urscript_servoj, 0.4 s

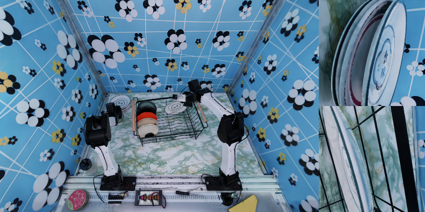R joints 18 120 108 -44 -12 -69, 502 -102 158, 46 37 -81, 88 -9 46, 6. L joints 12 115 59 25 5 -88, 516 389 60, 85 7 -52, 52 6 85, 14. Camera -134 56 882, 64 1 -77, 0 -100 -1
servoj([0.3188, 2.0896, 1.8899, -0.7677, -0.2100, -1.2022]) # right
rq_move(239) # right
servoj([0.2023, 1.9993, 1.0255, 0.4376, 0.0952, -1.5304]) # left
rq_move(216) # left

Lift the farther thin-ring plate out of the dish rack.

servoj([0.3283, 2.0706, 1.8855, -0.7562, -0.2111, -1.2112]) # right
rq_move(255) # right
servoj([0.2014, 2.0080, 1.0252, 0.4112, 0.0983, -1.5349]) # left
rq_move(220) # left
